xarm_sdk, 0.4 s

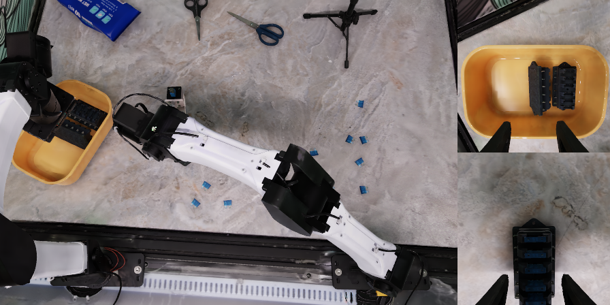R 285 127 40, 35 -2 -94, 1 -100 3, 53. L 295 387 140, 15 31 -94, 90 -43 0, 46. Camera -2 -5 845, 31 3 -95, 1 -100 -3
right.set_servo_cartesian([285.0, 127.0, 40.4, 178.3, -20.5, 1.2])
right.set_gripper_position(504)
left.set_servo_cartesian([295.1, 386.7, 139.6, -180.0, -19.9, 64.2])
left.set_gripper_position(435)

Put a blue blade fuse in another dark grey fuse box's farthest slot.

right.set_servo_cartesian([256.9, 112.4, 83.4, 181.7, -10.5, -9.1])
right.set_gripper_position(503)
left.set_servo_cartesian([295.0, 386.9, 139.6, -179.9, -20.0, 64.3])
left.set_gripper_position(438)
